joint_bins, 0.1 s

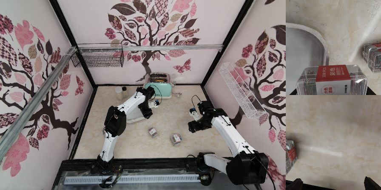R joints 1 67 54 -70 -2 -13, 201 -294 133, 13 3 -99, 25 -97 0, 85. L joints -35 124 112 -78 5 29, 331 45 114, -3 -7 -100, -91 -42 6, 69. Camera -128 62 886, 65 0 -76, -2 -100 -1

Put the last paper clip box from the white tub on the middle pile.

128 128 128 128 128 128 232 117 116 111 132 126 114 157
